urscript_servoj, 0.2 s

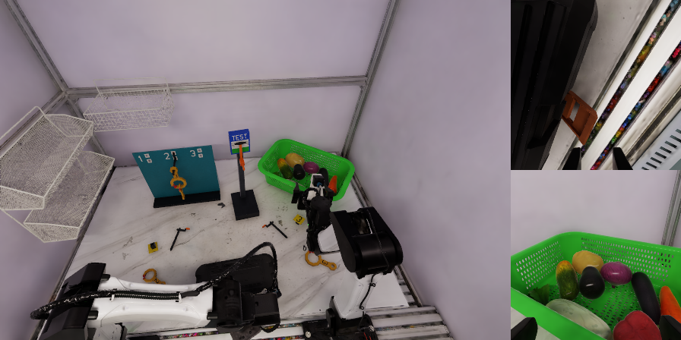R joints 3 99 26 68 10 3, 432 -304 141, 99 -12 -9, -12 -99 -2, 92. L joints -88 101 76 -60 -9 -25, 36 -37 84, 15 -8 -99, -89 -44 -10, 21. Camera -126 -65 822, 69 -5 -72, -8 -100 -1
servoj([0.0449, 1.7281, 0.4610, 1.1950, 0.1722, 0.0556]) # right
rq_move(0) # right
servoj([-1.5442, 1.7696, 1.3298, -1.0465, -0.1542, -0.4290]) # left
rq_move(198) # left

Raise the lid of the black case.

servoj([-1.5877, 1.8173, 1.3664, -1.1158, -0.3002, -0.7198]) # left
rq_move(200) # left
